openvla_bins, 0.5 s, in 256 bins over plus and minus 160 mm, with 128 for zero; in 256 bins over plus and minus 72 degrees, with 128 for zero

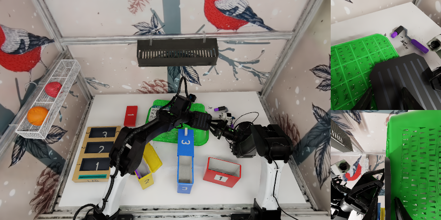R 225 69 959, -83 -41 36, 2 63 77, 22. L 149 34 972, 58 -1 82, 77 33 -54, 41. Camera 894, -3 -63 -78

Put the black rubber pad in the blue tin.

129 128 128 128 128 128 0 129 120 117 128 128 128 117
